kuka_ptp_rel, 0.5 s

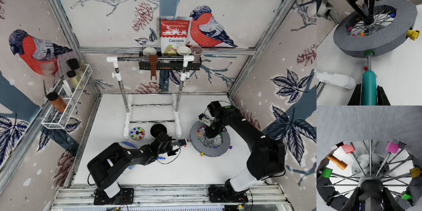R joints 12 95 79 -72 1 -24, 297 -246 131, 2 -1 -100, 58 -82 2, 32. L joints -51 95 38 30 15 29, 250 -61 107, 36 -82 -44, -92 -23 -32, 21. Camera -93 87 894, 63 -2 -77, -1 -100 1

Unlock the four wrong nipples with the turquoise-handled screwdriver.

R: PTP_REL {A1 0.00, A2 0.00, A3 0.00, A4 0.00, A5 -0.05, A6 0.00}
R: GRIP(0.0)
L: PTP_REL {A1 5.11, A2 2.68, A3 5.07, A4 -7.03, A5 13.80, A6 -13.68}
L: GRIP(0.0)
